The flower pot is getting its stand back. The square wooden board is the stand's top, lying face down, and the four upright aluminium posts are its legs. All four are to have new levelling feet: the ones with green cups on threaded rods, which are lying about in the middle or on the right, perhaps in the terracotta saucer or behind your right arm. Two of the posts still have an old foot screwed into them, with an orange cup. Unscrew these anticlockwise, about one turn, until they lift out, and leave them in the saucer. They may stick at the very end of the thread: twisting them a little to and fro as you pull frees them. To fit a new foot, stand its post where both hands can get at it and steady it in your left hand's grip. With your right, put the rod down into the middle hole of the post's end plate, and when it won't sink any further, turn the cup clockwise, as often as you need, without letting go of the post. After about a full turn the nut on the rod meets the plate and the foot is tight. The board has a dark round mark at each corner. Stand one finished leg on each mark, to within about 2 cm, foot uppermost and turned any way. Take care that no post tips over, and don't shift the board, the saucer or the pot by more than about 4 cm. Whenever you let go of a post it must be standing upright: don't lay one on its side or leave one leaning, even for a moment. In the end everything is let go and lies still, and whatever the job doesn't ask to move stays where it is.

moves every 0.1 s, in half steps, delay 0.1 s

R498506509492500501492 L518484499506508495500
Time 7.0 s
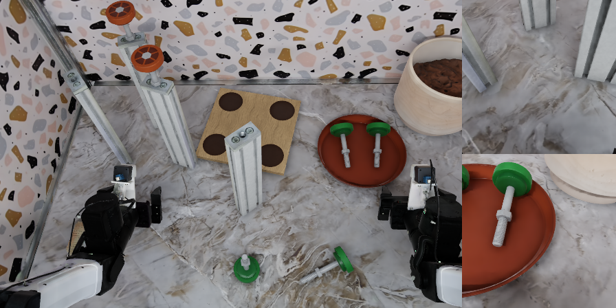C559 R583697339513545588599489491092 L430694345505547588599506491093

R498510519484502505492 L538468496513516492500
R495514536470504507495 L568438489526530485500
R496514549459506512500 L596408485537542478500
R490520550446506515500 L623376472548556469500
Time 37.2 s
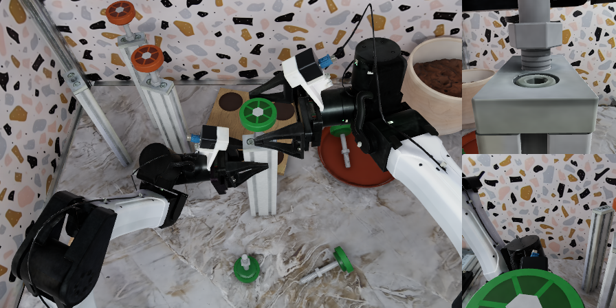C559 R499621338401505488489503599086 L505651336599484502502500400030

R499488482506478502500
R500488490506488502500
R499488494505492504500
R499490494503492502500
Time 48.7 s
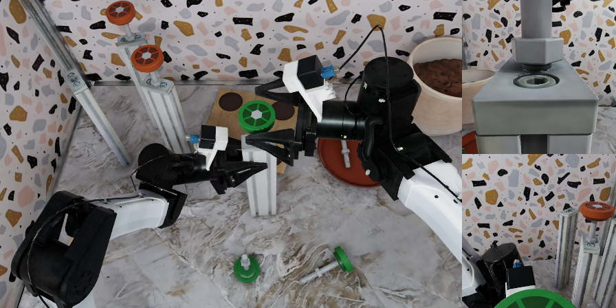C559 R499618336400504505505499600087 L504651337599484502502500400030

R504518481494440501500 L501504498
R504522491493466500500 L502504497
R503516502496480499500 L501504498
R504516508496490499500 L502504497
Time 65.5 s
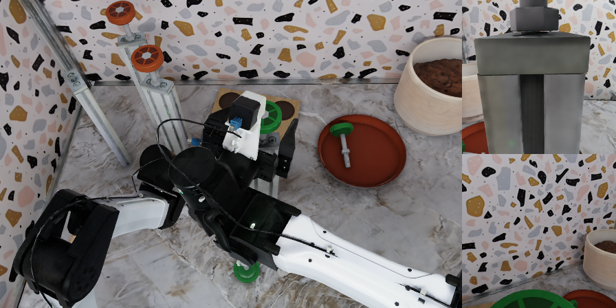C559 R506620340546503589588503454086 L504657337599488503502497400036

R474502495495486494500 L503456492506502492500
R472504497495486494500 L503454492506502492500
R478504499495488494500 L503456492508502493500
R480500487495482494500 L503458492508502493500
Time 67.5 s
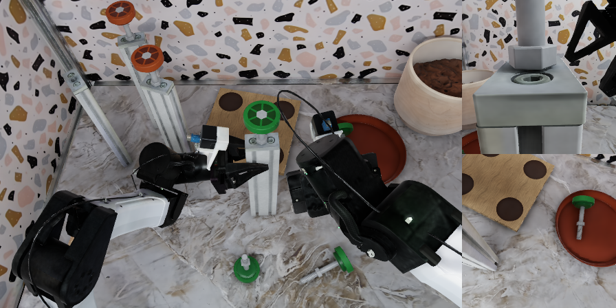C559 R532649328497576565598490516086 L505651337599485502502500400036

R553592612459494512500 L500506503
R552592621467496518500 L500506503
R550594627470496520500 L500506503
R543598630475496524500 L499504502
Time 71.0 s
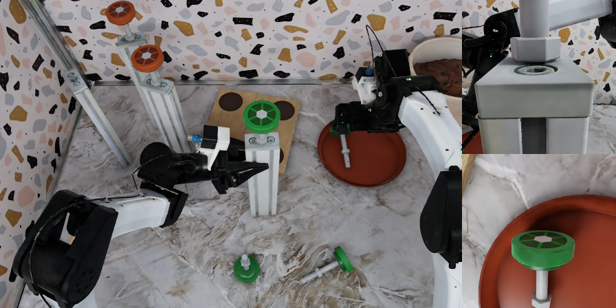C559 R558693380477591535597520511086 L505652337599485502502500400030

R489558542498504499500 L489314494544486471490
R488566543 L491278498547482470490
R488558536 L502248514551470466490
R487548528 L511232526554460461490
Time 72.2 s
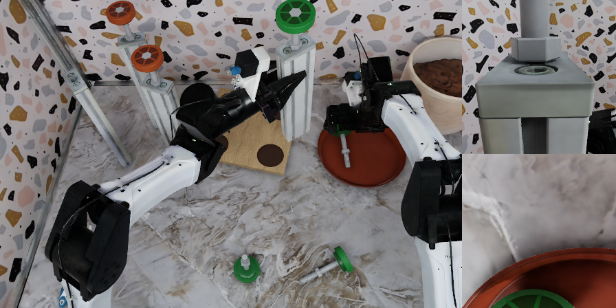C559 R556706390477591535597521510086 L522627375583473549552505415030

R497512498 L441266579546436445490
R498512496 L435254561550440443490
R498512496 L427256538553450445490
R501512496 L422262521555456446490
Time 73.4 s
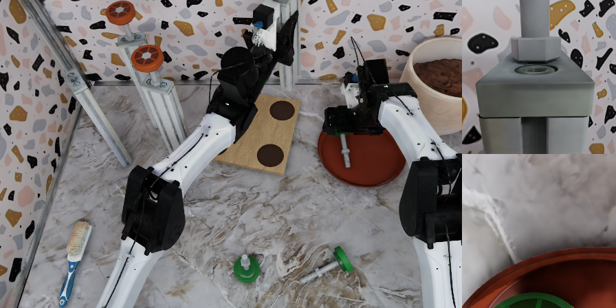C559 R556708389479591535598520508086 L520629411550468580585499447030

R500496500 L430248410567500460490
R500496500 L430248410567500460490
R500496500 L433272410566500459490
R500496500 L437308413563500462490
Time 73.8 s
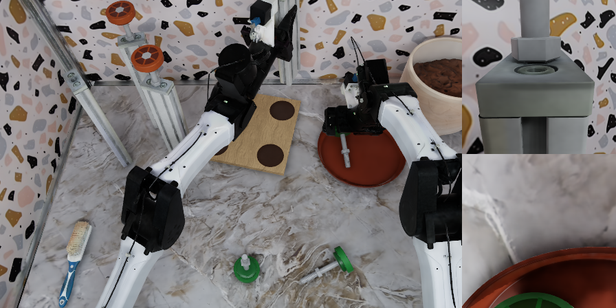C559 R556708389479591535598520508086 L518622410549462579585500447030

R500496500 L447346420556500465490
R500496500 L458374426549500472490
R500496500 L468402439537502478490
L477422450529502482490
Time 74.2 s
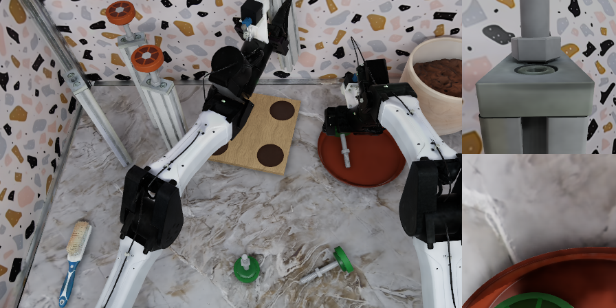C559 R556708389479591535598520508086 L516620409546454576585500448030

L483434460522502487490
L485440466518502489490
L494466478510502493490
L502494491501502498490
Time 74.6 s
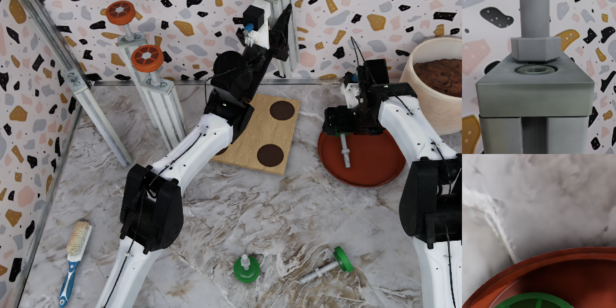C559 R556708389479591535598520508086 L516625410547459578585500448030

L509538504490502507490
L515578514480502513490
L518616519472502517490
L519640522467502520490
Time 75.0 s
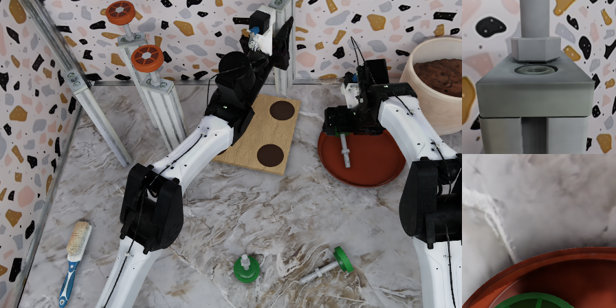C559 R556708389479591535598520508086 L519639413551477583585500448030

L513596512480500513490
L508546503495500504490
L504520498
L504520498
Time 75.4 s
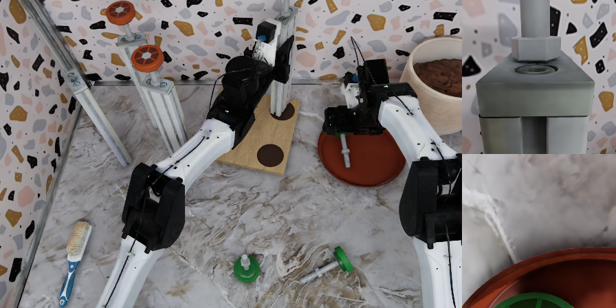C559 R556708389479591535598520508086 L520649415552487585585500448030

L504520498
L504520498
L504520498
L504520498
L504518498
L506518499
L504518501
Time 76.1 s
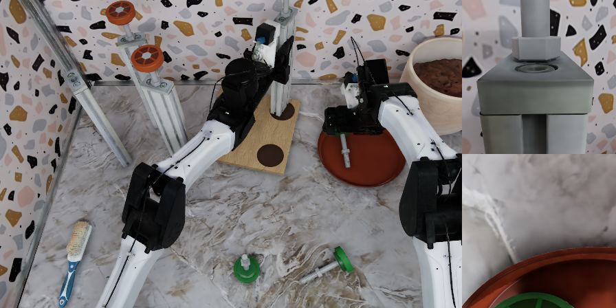C559 R556708389479591535598520508086 L519649414551484584585500448030

L504518501
L504518501
L504516501
L504516501
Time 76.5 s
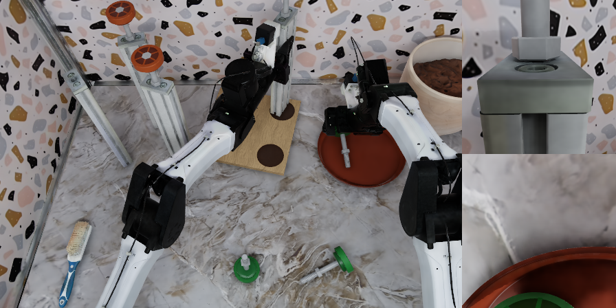C559 R556708389479591535598520508086 L519649414551484584585500448030

L503516502
L503516502
L503516502
L503514502
L500514503
L500514503
L500514503
L503514502
L502514501
L502512501
L500512503
L500512503
L500512503
L502512501
L502512501
L502512501
L500512503
L502512501
L502512501
L500510500496500502514
L497508498497500500506
L498510496496500502505
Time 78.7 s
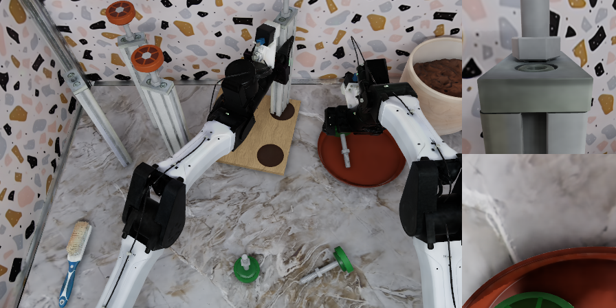C559 R556708389479591535598520508086 L519649414551484584585500448039

L498508496
L498498496
L498490496
L498490496
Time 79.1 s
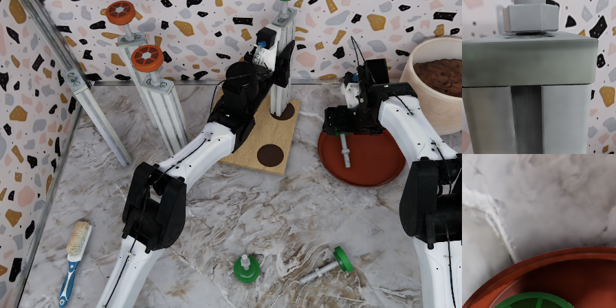C559 R556708389479591535598520508086 L519652414552486585585501448036

L498490496
L498490496
L498486496
L498480496
L498478496
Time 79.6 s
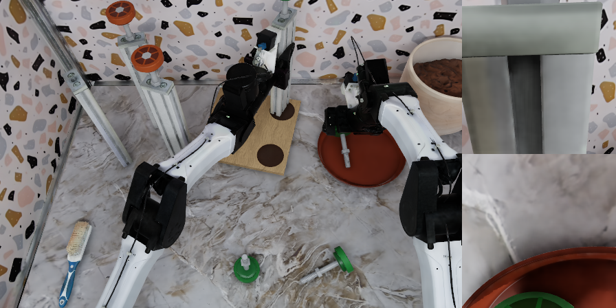C559 R556708389479591535598520508086 L519653414552487585585501448036

L498478496
L498478496
L498478496
L498478496
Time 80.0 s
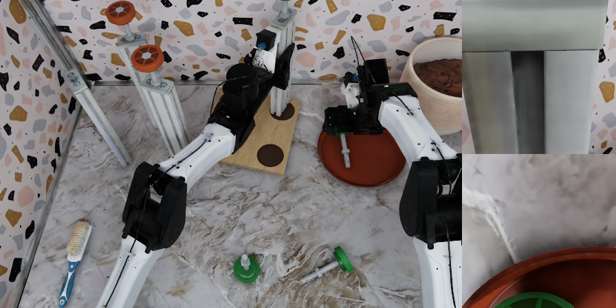C559 R556708389479591535598520508086 L519653414552487585585500448036

L498478496
L498484499
L500494500
hold
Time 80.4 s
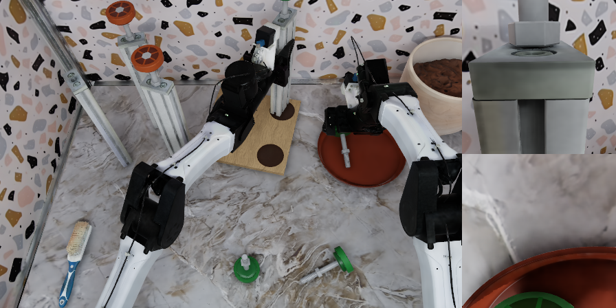C559 R556708389479591535598520508086 L519650414552485584585500448036

L502506501
L502506501
L502506501
L500506503
L499506502
L502504501
L502504501
L502506501
L499504502
R500500500499500502460 L499504502500500500540
R500500500499500502460 L502504501500500500540
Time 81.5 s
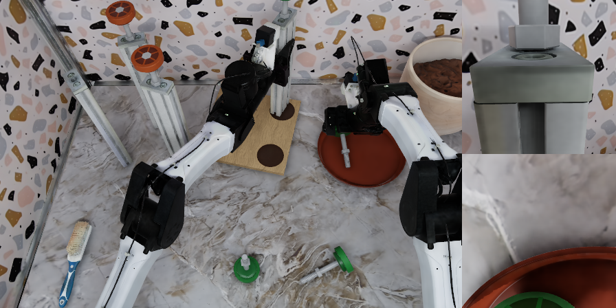C559 R556708389479591535598520508071 L519650414552485584585500448053

R500500500500500500460 L502504501500500500539
R500500503500500500460 L502504501500500500518
R502500501500500500460 L499504502500500500509
R502500501500500500460 L502504501
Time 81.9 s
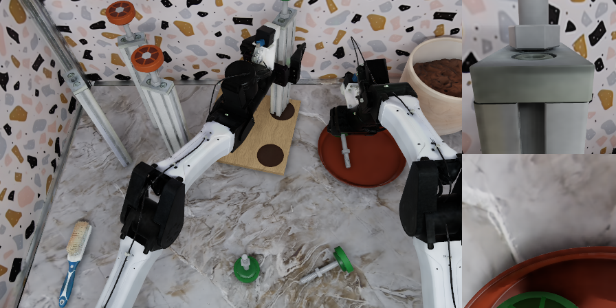C559 R555708389478591534598520508058 L519650414552485584585500448092

L502504501
hold
R498482499500498503490 L497504498
R495464496 L493504492
R480424493509490514490 L491502486
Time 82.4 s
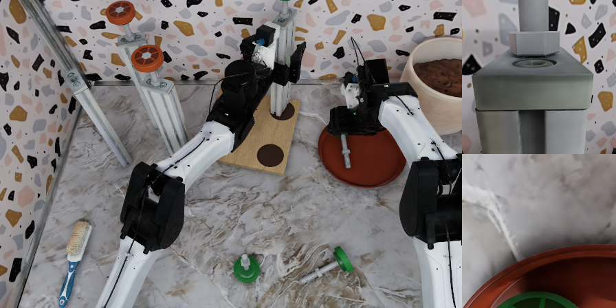C559 R555707388478592533598521508058 L519650414551485584585500448092

R466388492519482524490 L487496478501500498500
R446340482538468543490 L483472470
R429304475554458555490 L479442464510500493500
R425290464566454562490 L476424462513500492500
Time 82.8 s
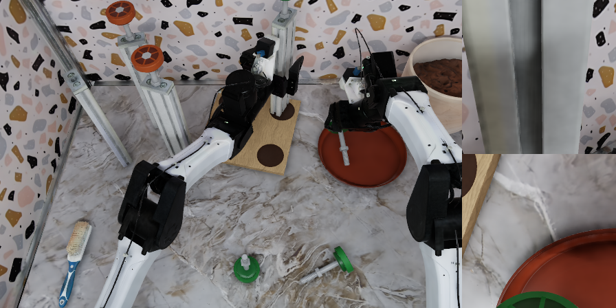C559 R549691383461585536592534519058 L518658411552492585585500448092

R422290464575452566490 L476424462513500492500
R422298454578450566490 L477436460512500494500
R425302447581448565490 L476448462509500494500
R431302436582446561490 L474456455508498496500
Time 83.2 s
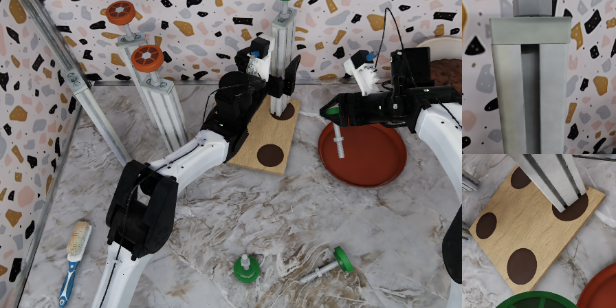C559 R540664374431555547572550548058 L515653407552489585585500448092

R438298426584446558490 L472454451508498496500
R443296413583446552490 L464446438511492496500
R450298400582448547490 L457436428515486494500
R455308389580448537490 L442432404515474494500
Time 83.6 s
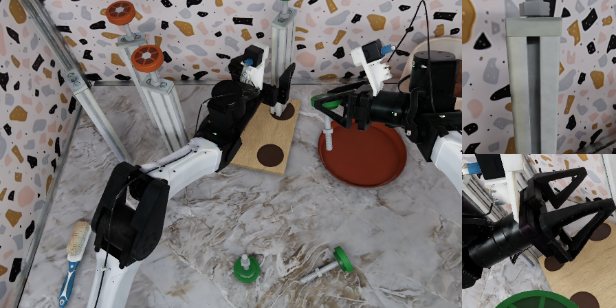C559 R532640362411518542545545577058 L510652400550490586586500450092

R458316379577450530490 L435430387518466493500
R465334374573456522490 L418436369518456493500
R464350368568460519490 L401440366518448493500
R471380386558470513490 L377454368515444494500
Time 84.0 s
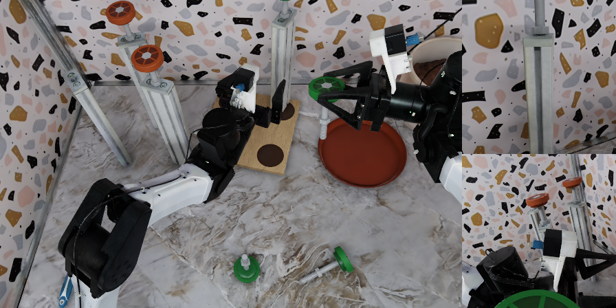C559 R527615346403494523521523595058 L502648380536487592593502464092

R479404407547478510490 L362464374512440494500
R489436437533488510490 L345474387509438494500
R493458460521494508490 L336480395508436493500
R494474478512498507490 L327488411506436492500
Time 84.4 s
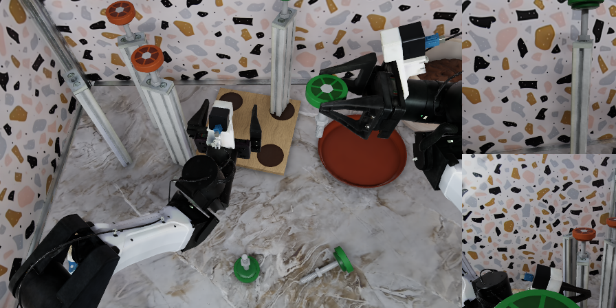C559 R524604335401488511510505599058 L483645361511484598599502490092

R496484489508502506490 L324494421503438492500
R496488495505502506490 L320498443503440492500
R500488497505504506490 L319502462502442494500
R498490499505504506490 L316506490502442497500
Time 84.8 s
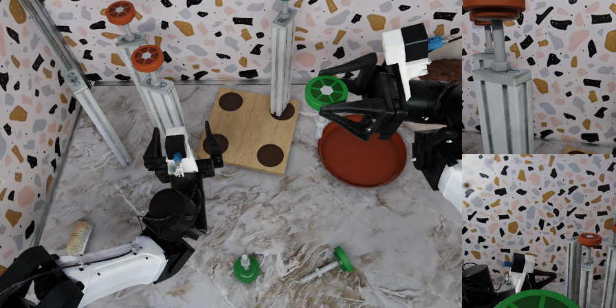C559 R524603334401487509509503600058 L458644351481482597598499519092

R498490499504504505490 L325512507500448500500
R499492502504504505490 L346514525498454503500
R500492503501504506490 L362516537495462504500
R501494506499504504490 L399518545494470505500
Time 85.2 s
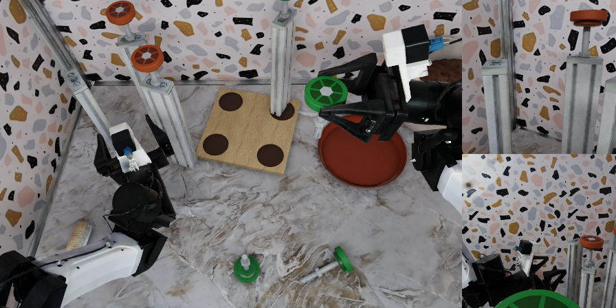C559 R523603333401487509509501600058 L430645355455482587589497546092

R501496506 L429516552492478507500
R501498506 L464514545492490507500
L476512535494494505500
L486512522494498505500
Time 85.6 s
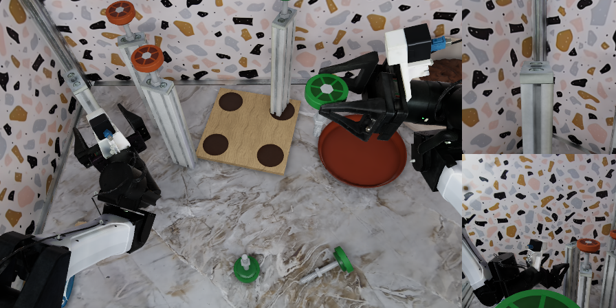C559 R523602334402485510510501599058 L420646362445482582583498556092

L494512515494500505500
L498514509492502504500
L500512507492502504500
L498512506492502504500
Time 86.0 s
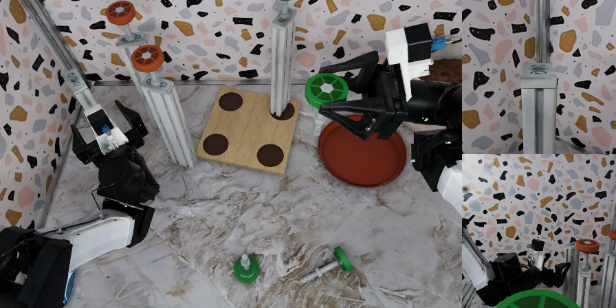C559 R523602334402485510510502599058 L420646363444483581583498556092

L499510504495502504500
L499508504495502504500
L500506503
L500506500
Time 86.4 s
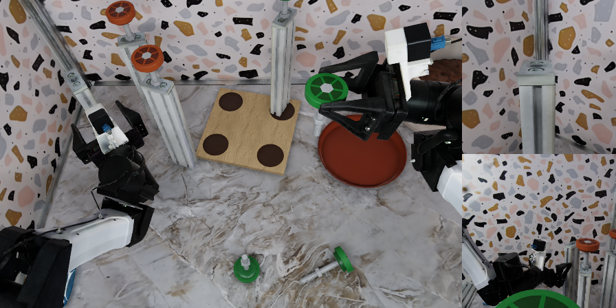C559 R523602334402485511510502599058 L420647364445484582583500556092

L500504500
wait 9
L494504508
L487506518
L476510535
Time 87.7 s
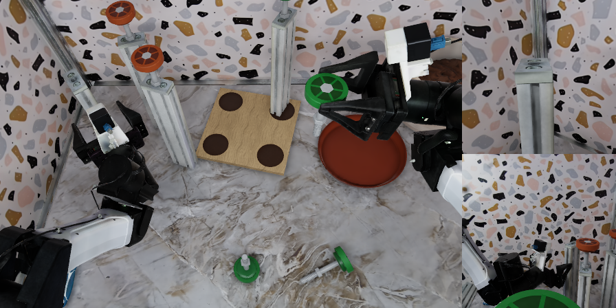C559 R523602334402485511510502599058 L419648364445484582583502556092

L473508550
L469504562
L466504569505502496500
L469504562505502496500
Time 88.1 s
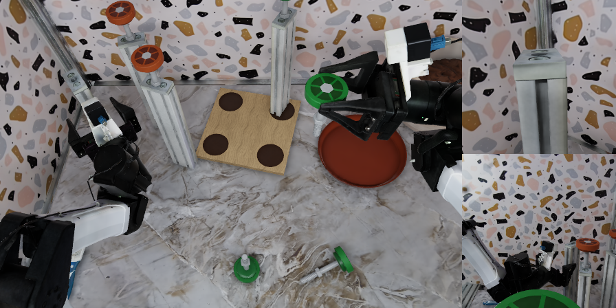C559 R523602334402485511510502599058 L412651372443485581581504558092

L476502552505502496500
L485498536505504496500
L490492527505504496500
L494490518505502496500
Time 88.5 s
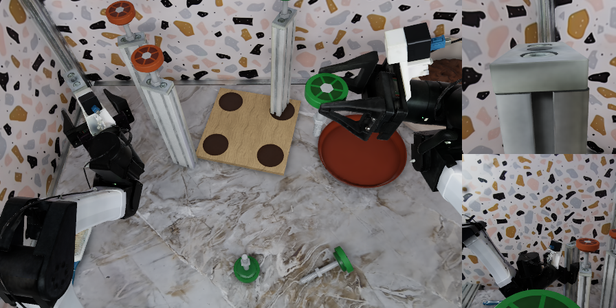C559 R523602334402485511510502599058 L408652378443485581581504558092

L498490513
L502492511
L503494510
L501494508
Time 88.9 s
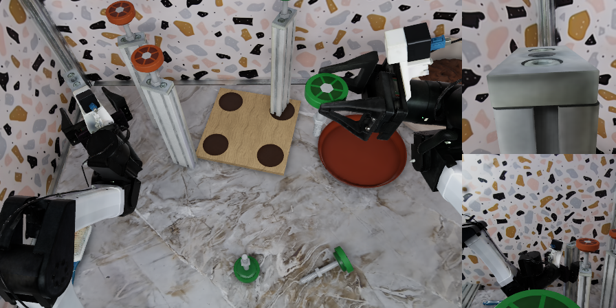C559 R523602334402485511510502599058 L407652379443485581581503558092

L501494506
L500496503
hold
hold
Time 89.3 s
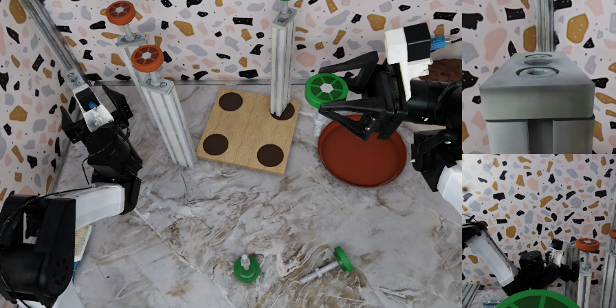C559 R523602334402485511510502599058 L408651380443484581582501558092

hold
hold
L500500500499500502460
L500500500500500500460
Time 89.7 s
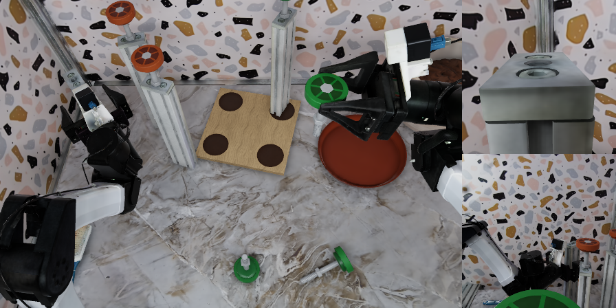C559 R523602334402485510510502599058 L408651380443484581582501558075

L500500500500500500460
L500500500500500500460
L500500500500500500460
L500500500499498502470
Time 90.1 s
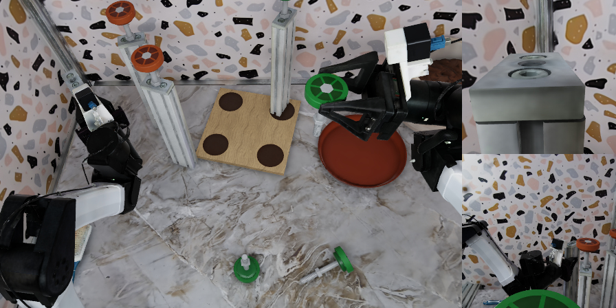C559 R523602334402485510510502599058 L408651380444484581582500557030

L497500498498498503470
L497500498498496503470
L497458490514498501490
L499416484533500500490
L499362474544502498490
L496310462554504495490
L491270438559510494490
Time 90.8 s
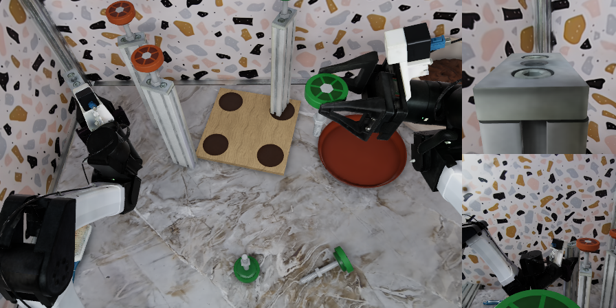C559 R523602334402485510510502599058 L408651381444485582582501557030

L487230410566518495490
L487218363570534500490
L494236328569548504490
L520304306559560511490
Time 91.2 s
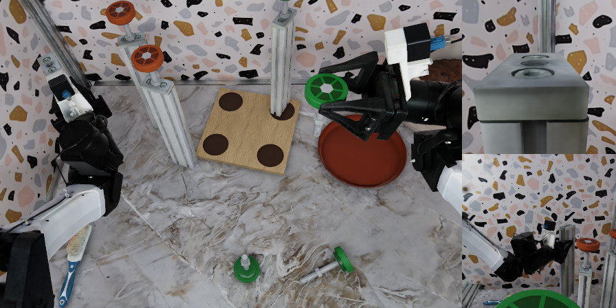C559 R523602334402485510510502599058 L403627368450476583586496550030

L549362307550568517490
L602416329542582521490
L643442349538594523490
L683436375540606520490
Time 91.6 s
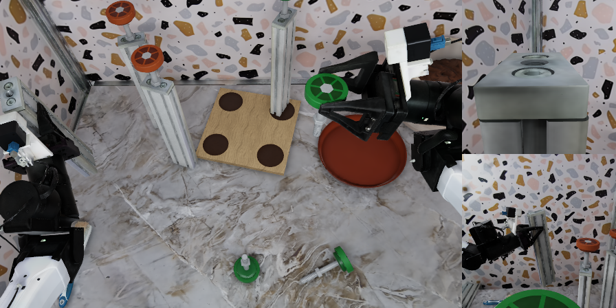C559 R523602334402485510510502599058 L408623344476470592597500525030

L708420388542612517490
L727390400546616512490
L733372402548618509490
L725368403551618506490
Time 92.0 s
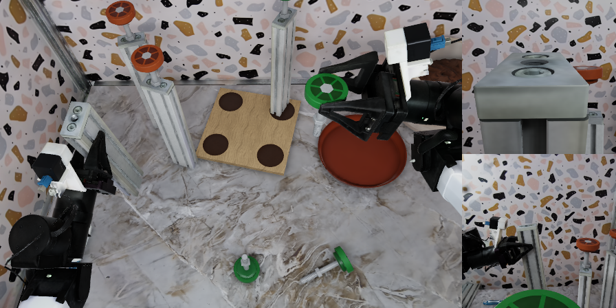C559 R523602334402485510510502599058 L440627337530473591595504470030

L713360409553616502490
L698372418559618501490
L684380418566620499490
L657402427565616496490
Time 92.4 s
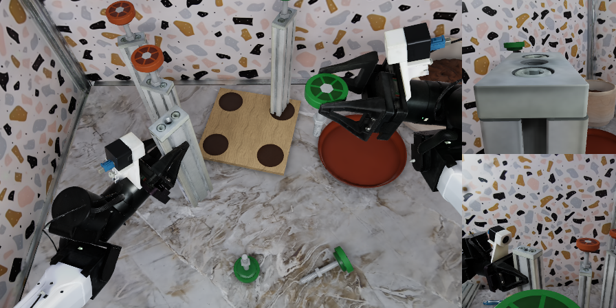C559 R523602334402485510510502599058 L476631336578481559561504421030

L635422433562610494490
L600424443556588489490
L574424451551568486490
L544414455546544482490
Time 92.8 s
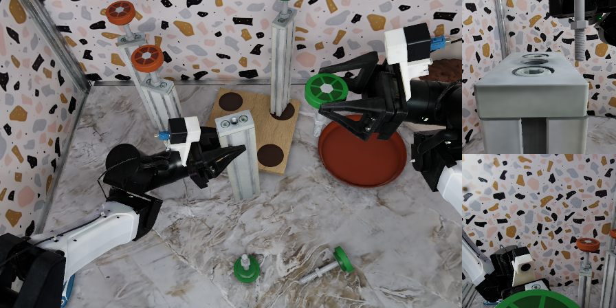C559 R523602334402485510510502599058 L497639338597482517518505402030

L526408465546528479490
L511406468541512478490
L502408474537504478490
L496410472534500478490
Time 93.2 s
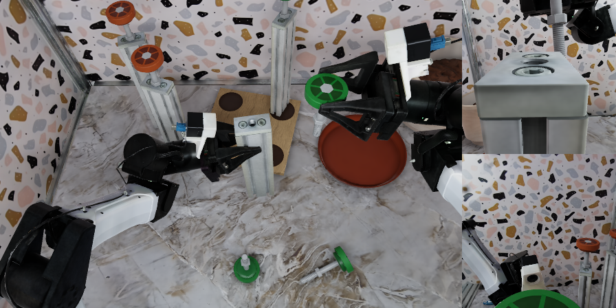C559 R523602334402485510510502599058 L501639338598480505507508401030

L495410474533500480490
L494412475533498480490
L494412475533498480490
L494428475534498478490
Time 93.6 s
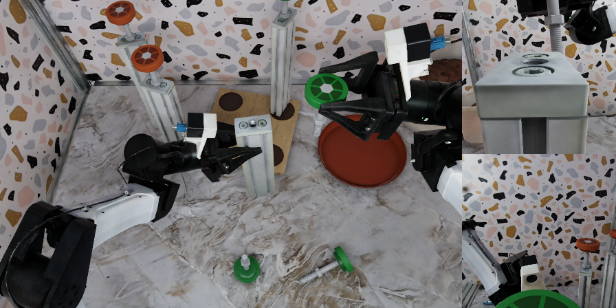C559 R523602334402485510510502599058 L501639338598480505506508401030

L494444475537498478490
L496462479533498480490
L495482486525498484490
L495486486518498486490
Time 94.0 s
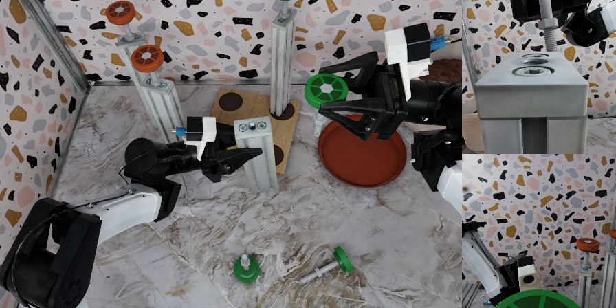C559 R523602334402485510510502599058 L502640338597477503506513401030

L495484484516498489490
L494478481514498491490
L494478481514498491490
L498488483509500494490
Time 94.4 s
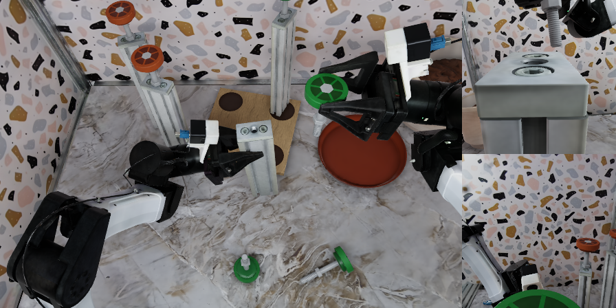C559 R523602334402485510510502599058 L502643338598478503506511401030

L499498484505500496490
L500514487497502500490
L503526490492504504490
L503534490488504506490
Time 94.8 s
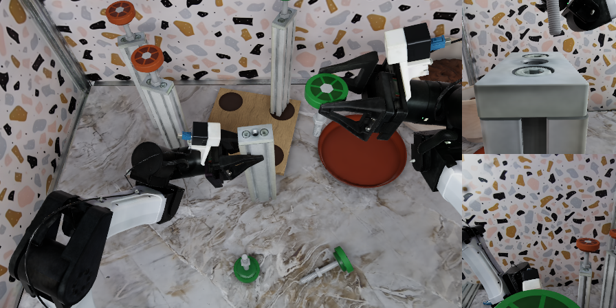C559 R523602334402485510510502599058 L503648338598482503504506400030

L504536488484504508490
L501518486492502504490
L501508486
L501506486
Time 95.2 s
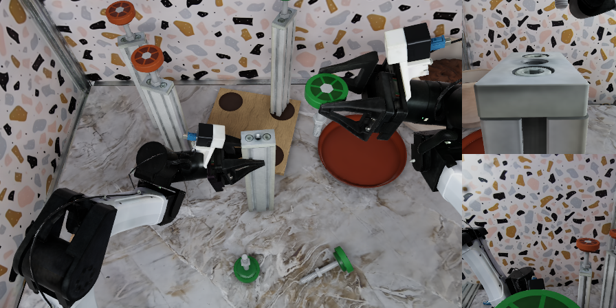C559 R523602334402485510510502599058 L503651338599484503503501400030

L501506486
L501508486
L501506486
L501506486
L501506488
L500506493494502501490
L501506496493502502490
